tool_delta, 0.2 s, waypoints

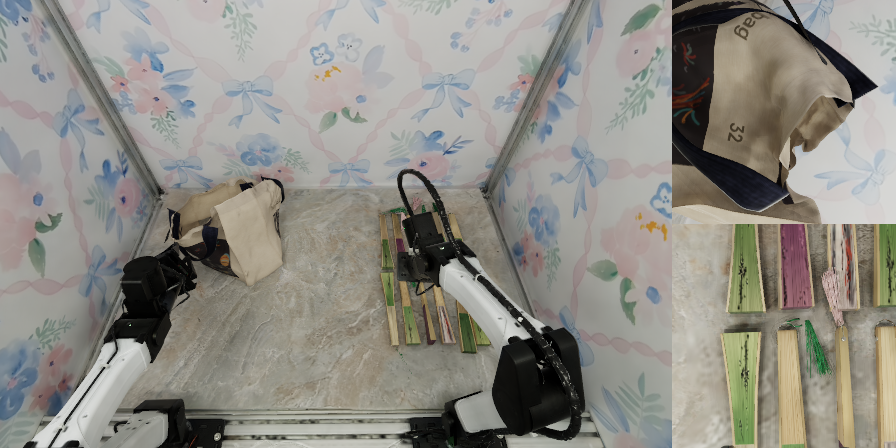R 190 752 462, 0 89 46, 100 1 -3, 43. L -367 684 463, -11 33 94, -42 -87 26, 41. Camera 889, 0 78 63, 100 0 0

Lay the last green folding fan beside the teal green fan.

R509546460501509496507 L500500500500500500501
